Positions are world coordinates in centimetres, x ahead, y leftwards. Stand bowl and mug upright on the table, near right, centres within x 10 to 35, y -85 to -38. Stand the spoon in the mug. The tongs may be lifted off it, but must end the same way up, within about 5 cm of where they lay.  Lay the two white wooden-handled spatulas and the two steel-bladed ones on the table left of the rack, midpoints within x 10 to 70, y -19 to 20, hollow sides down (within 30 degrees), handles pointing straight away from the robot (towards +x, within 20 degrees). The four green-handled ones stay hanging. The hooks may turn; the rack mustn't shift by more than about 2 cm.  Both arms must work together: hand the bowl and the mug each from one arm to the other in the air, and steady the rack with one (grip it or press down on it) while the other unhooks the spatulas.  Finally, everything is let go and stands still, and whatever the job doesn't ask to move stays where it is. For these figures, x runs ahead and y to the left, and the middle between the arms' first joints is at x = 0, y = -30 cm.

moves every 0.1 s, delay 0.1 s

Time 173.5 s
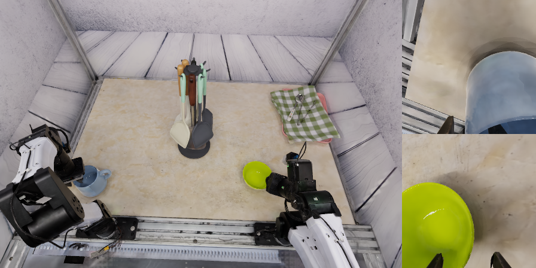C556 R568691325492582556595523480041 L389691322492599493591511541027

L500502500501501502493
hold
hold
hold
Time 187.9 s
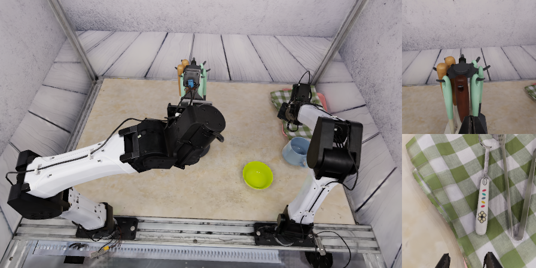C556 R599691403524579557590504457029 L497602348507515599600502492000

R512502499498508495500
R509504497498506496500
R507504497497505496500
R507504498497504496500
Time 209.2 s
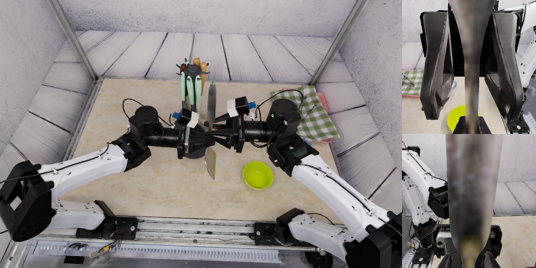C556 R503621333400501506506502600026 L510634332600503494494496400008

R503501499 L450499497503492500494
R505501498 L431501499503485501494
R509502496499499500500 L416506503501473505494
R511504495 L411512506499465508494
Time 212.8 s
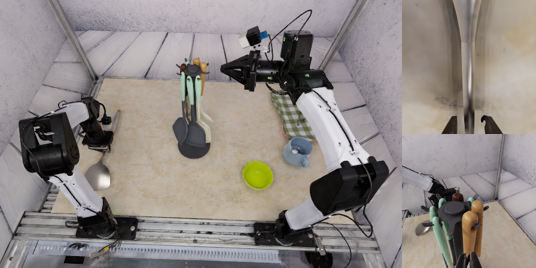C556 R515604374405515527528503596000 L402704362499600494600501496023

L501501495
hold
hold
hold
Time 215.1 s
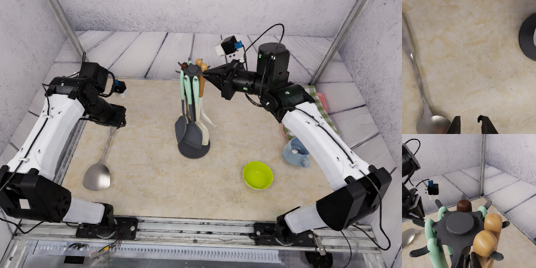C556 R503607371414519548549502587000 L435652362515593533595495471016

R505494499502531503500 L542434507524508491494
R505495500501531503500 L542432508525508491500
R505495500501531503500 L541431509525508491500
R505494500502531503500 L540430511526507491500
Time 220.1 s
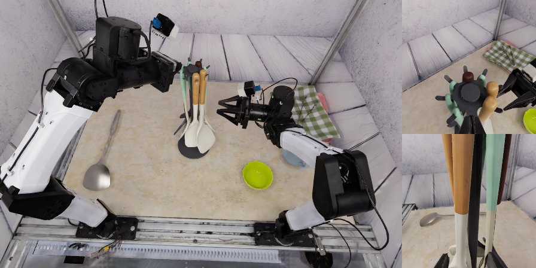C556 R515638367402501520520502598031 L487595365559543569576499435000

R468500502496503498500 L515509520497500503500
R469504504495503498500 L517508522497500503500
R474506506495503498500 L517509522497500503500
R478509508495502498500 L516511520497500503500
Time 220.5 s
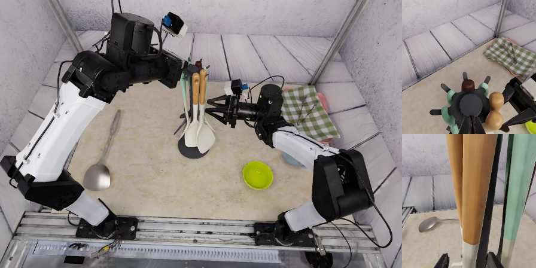C556 R505635366402502520520502598031 L491598371558546568576499435000

R484511508495502498500 L513513517497500503500
R488510508495501499500 L511516514497500503500
R494509505496501499494 L508517510497500502500
R498508504497501499494 L506518507
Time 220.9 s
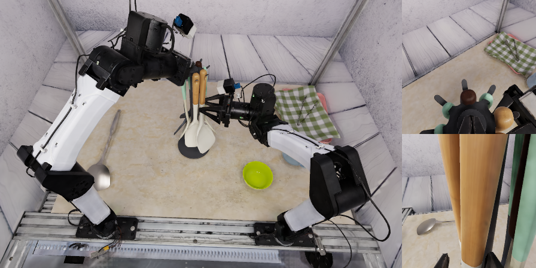C556 R501636367402503521521503598030 L495602375556550566576499435000

R499507503497501500490 L505517505498500502500
R499507503497501500494 L503514504
R498507502497500500477 L502515502497500502500
R498507502497500499480 L502516502497500503500
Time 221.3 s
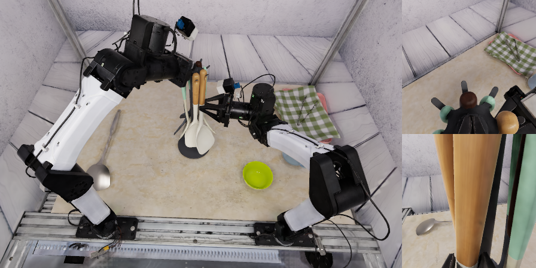C556 R501636368402503521522503598019 L496604376556549566576499435000

R498507502498500499483 L501518501496500503500
R498507502498500499483 L501519501496500503500
R498504500498499499483 L501521501496500503500
R497500499 L501523501495500504500
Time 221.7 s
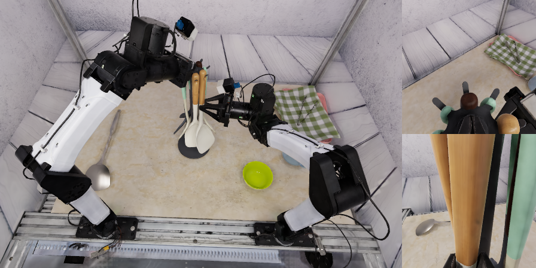C556 R501636368402503522522504598018 L496604376557548567576499435000

R502495498 L501523501495500504500
R507490497499499500490 L501524501494500505500
R512491493 L501526501494500505500
R516493490499499500490 L501528501494500505500
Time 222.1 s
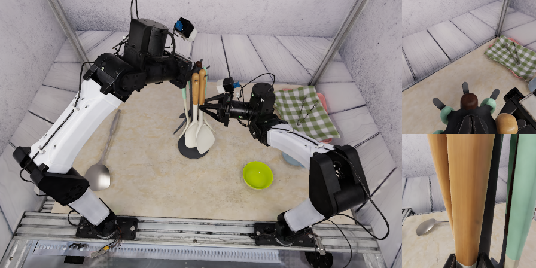C556 R501636368402504521522505598018 L496604376558546568576499435000

R522493484 L501525501494500505500
R525493479500497500490 L501523501493500505500
R533492474501496500490 L500523501492500506500
R538491469502495500490 L499524502492499507500
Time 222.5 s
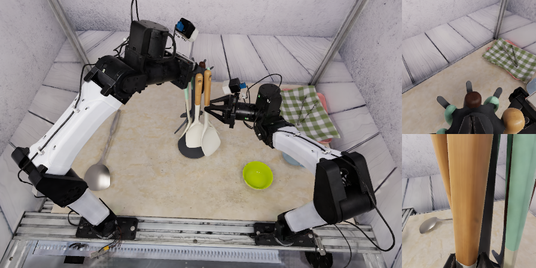C556 R506635366403505523523507597018 L497603375559544567575499434000

R532487461502492501490 L500526504491499507500
R524484455503489501490 L501528506491499508500
R500477443503482501490 L502520503493501506500
R481470435503477502490 L507509496495505503500
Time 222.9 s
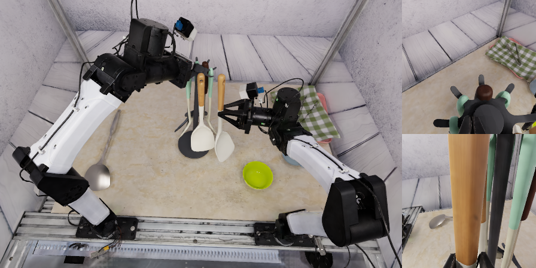C556 R515631357402503519519506598018 L495603376556546568577500436000

R471468432503475502490 L508493482499514497500
R470467434503476502490 L509477471503522491500
R480473453503484502490 L507473448506534484500
R488481469502490501490 L505471427510544478500
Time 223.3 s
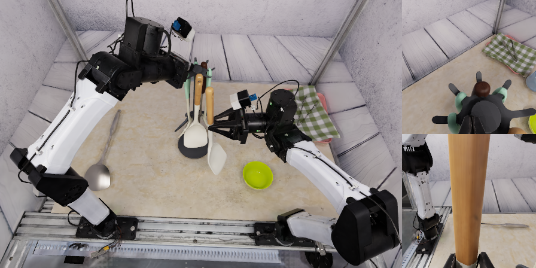C556 R505624338400502495495503600018 L494603373562547563572498430000

R496488484501495501490 L502488420510549475514
R499491491 L501501423511551473514
R501490494 L507524437510551474526
R501490494 L511539449509550476515
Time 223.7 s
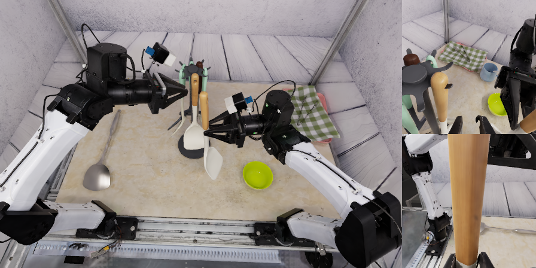C556 R503623334401501489489504599018 L490607351590530532537486408017

R501490494 L511545464508545478519
R501490494 L508545472508541479512
R501491494 L511531476513536481511
R501492495 L515523478516532484505
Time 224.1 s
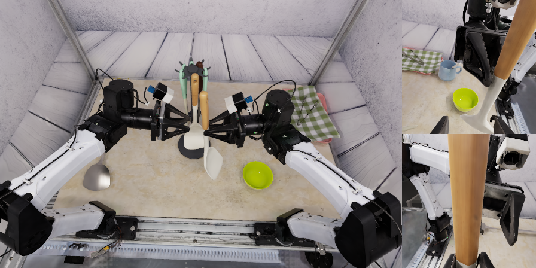C556 R503622334401501489489504599018 L493629341599512494497479402040

R501494496 L524505480518524486500
R501497498 L532494481517517489500
L536488482514511492500
L535488485509507494500
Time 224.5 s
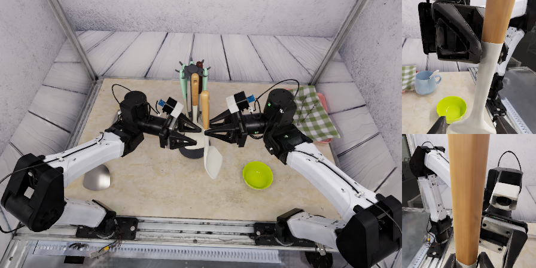C556 R503620332401500488488501599018 L500635335596503472472490404044

L525489493506502496500
L516491500504500497500
L508493504502498498500
L505494506502498498500
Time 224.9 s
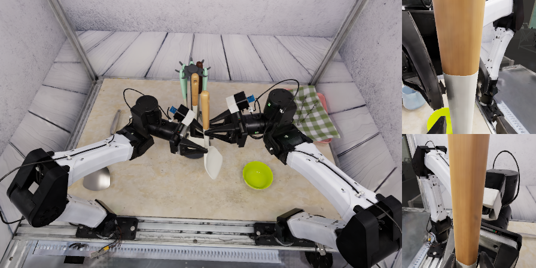C556 R503620332401500488488502599018 L507634330594501466466496406044

L504495506
L503495506
L503496506
L503496505
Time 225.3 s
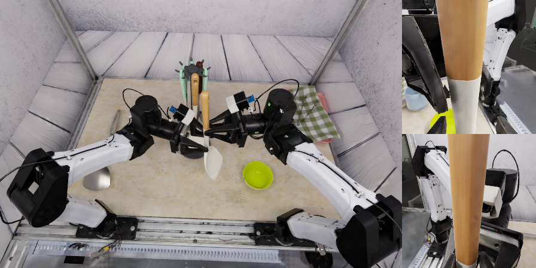C556 R503620332401501488488502599018 L507633330594501467467497406044

L503497504
L502497503
L501499502
hold
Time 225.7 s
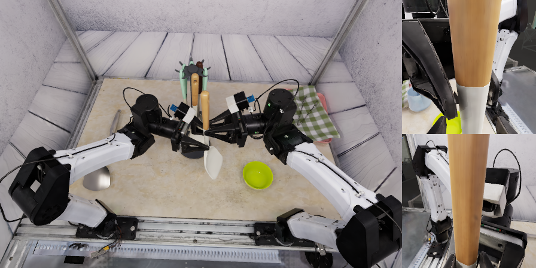C556 R503620332401501488488502599018 L508633331595500467467498405044

hold
hold
L500500500500500501460
L500500500500500501460
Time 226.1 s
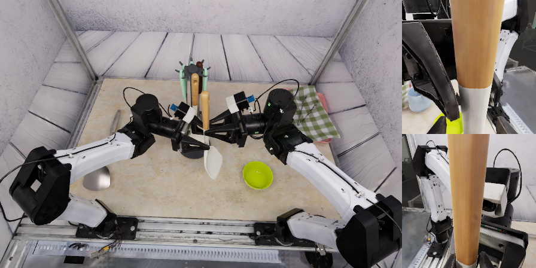C556 R503620332401501488488502599018 L508632331595500467467498405033

L500500500500500501478
L500501500499500501488
L500501500499500500488
L499501500499500500488
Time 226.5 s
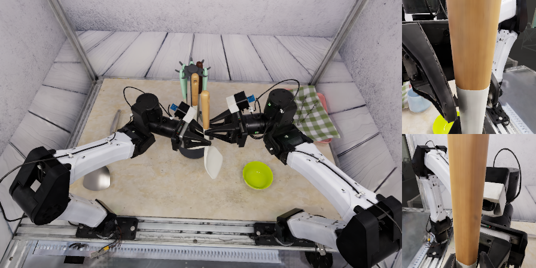C556 R503620332401500488488502599018 L508632331594500467467499406014

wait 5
R500501500500500500519
R500501500500500500519
R500501500500500500516
hold
hold
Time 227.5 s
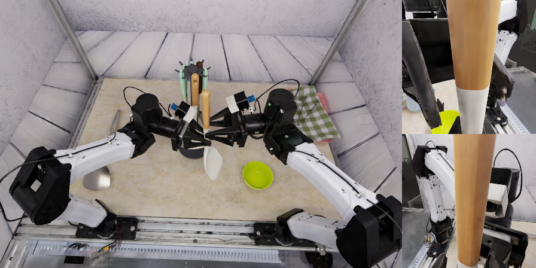C556 R503620332401500488488502599035 L508632331594500467467496406014

hold
L488500503502496500490
L476501506503493500490
R504501500 L452499511503479501490
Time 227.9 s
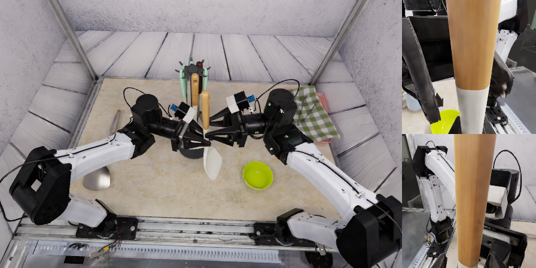C556 R503620332401500488488502599035 L507634332595501468468496405014

R509501499500499500500 L434493513505468501490
R515503503500502500500 L421493506505458503490
R519503507500505499500 L418497502504453505490
R519504515499514499500 L418506507500449510490
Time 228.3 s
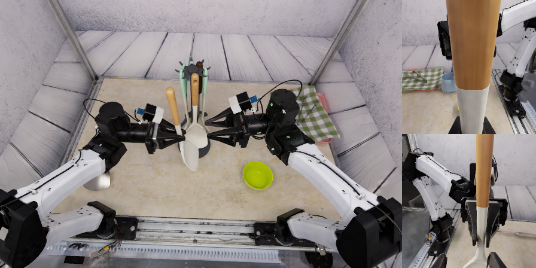C556 R506620332401500488488502599035 L486631335600501502502503400014

R517505520498520499500 L418513515495448514490
R509509519497526499500 L415530531484447520490
R501511520497530500500 L410542542475448522490
R495512522497534500500 L409548544468452523490
